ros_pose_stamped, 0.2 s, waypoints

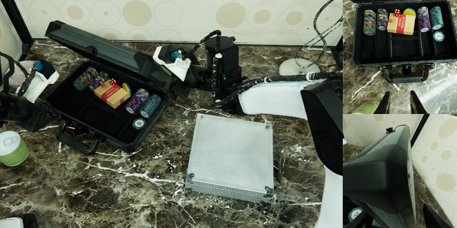R 415 55 188, 43 87 -25, 86 -32 39, 71. L 295 313 153, 51 -28 -81, -50 -86 -1, 29. Camera -130 0 719, 61 3 -79, 4 -100 0
right_pose: {position: {x: 0.4148, y: 0.0549, z: 0.1877}, orientation: {x: -0.573, y: -0.543, z: -0.577, w: 0.210}}
right_gripper: {position: 0.0710}
left_pose: {position: {x: 0.2954, y: 0.3126, z: 0.1528}, orientation: {x: 0.918, y: -0.251, z: 0.297, w: 0.074}}
left_gripper: {position: 0.0294}

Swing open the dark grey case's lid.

right_pose: {position: {x: 0.4511, y: 0.0376, z: 0.2019}, orientation: {x: -0.623, y: -0.433, z: -0.579, w: 0.299}}
right_gripper: {position: 0.0703}
left_pose: {position: {x: 0.2895, y: 0.3108, z: 0.1498}, orientation: {x: 0.923, y: -0.245, z: 0.285, w: 0.080}}
left_gripper: {position: 0.0296}
